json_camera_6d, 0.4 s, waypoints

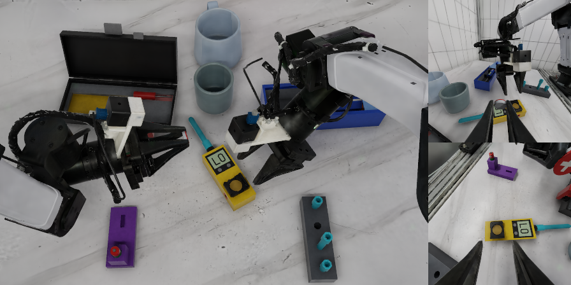R 63 38 698, -59 66 46, -44 -75 49, 48. L -54 -5 659, 96 -24 12, 27 79 -55, 19. Camera 703, -1 -47 -88
{"right": {"position": [0.063, 0.038, 0.698], "rotation": [-0.673, -0.087, -0.735, -0.444, -0.747, 0.495], "gripper": 0.048}, "left": {"position": [-0.054, -0.005, 0.659], "rotation": [-0.040, -0.559, -0.828, 0.266, 0.793, -0.548], "gripper": 0.019}}

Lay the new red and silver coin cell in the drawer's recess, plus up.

{"right": {"position": [0.070, 0.012, 0.670], "rotation": [-0.564, -0.611, -0.556, -0.124, -0.603, 0.788], "gripper": 0.048}, "left": {"position": [-0.054, -0.005, 0.659], "rotation": [-0.040, -0.559, -0.828, 0.266, 0.793, -0.548], "gripper": 0.013}}
